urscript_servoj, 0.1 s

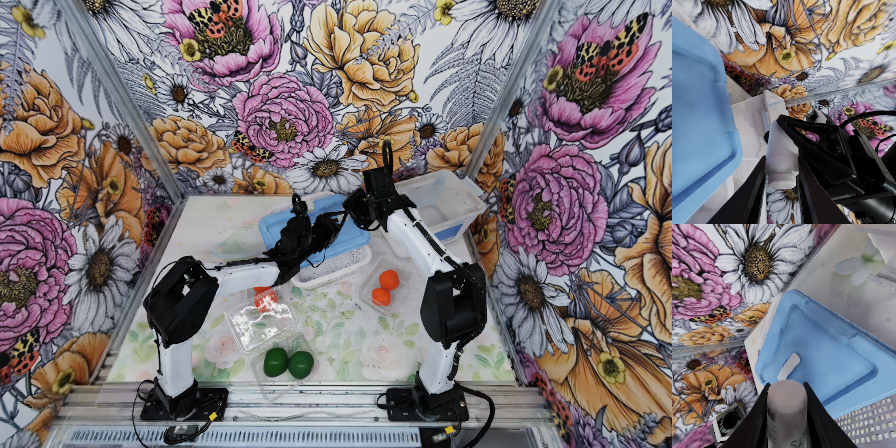R joints 18 106 95 -33 -13 61, 476 -111 227, 61 43 -67, -36 -60 -71, 32. L joints -42 113 72 37 1 -76, 437 -91 229, 74 -67 -7, -12 -24 96, 31. Camera -123 -68 867, 64 -1 -76, 0 -100 1
servoj([0.3138, 1.8426, 1.6569, -0.5772, -0.2293, 1.0708]) # right
rq_move(167) # right
servoj([-0.7257, 1.9770, 1.2592, 0.6448, 0.0108, -1.3237]) # left
rq_move(171) # left

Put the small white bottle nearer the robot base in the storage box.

servoj([0.3124, 1.8411, 1.6597, -0.5822, -0.2331, 1.0726]) # right
rq_move(194) # right
servoj([-0.7270, 1.9781, 1.2587, 0.6579, 0.0174, -1.3247]) # left
rq_move(115) # left
